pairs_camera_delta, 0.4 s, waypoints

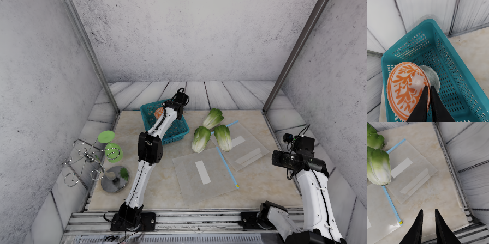R 454 175 756, 14 13 98, 97 19 -16, 24. L -77 -53 1022, -27 4 96, 92 30 25, 4. Camera 878, 0 -66 -75

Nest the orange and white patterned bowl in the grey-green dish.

R: position x=+0 y=+0 z=+0 rotation rx=+0.1 ry=+0.0 rz=+0.0 grip=-1 | L: position x=-2 y=+9 z=+6 rotation rx=-1.6 ry=-0.5 rz=+0.5 grip=-4
